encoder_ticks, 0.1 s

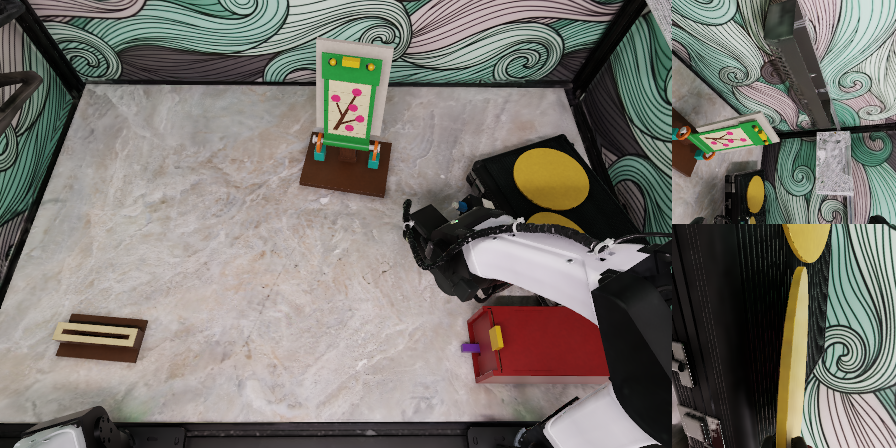R joints 29 100 51 -56 63 18, 278 -323 104, 34 -84 -43, 13 -41 90, 7. L joints 16 69 92 -46 45 -58, 321 270 453, 82 -51 -26, 8 -35 93, 73. Camera 11 -5 708, 47 -1 -88, 0 -100 1
2383,3183,2633,1407,2766,2257,7,2234,2830,3089,1528,2564,1383,73

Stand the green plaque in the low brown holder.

2367,3153,2655,1371,2771,2225,0,2234,2830,3089,1528,2564,1383,74
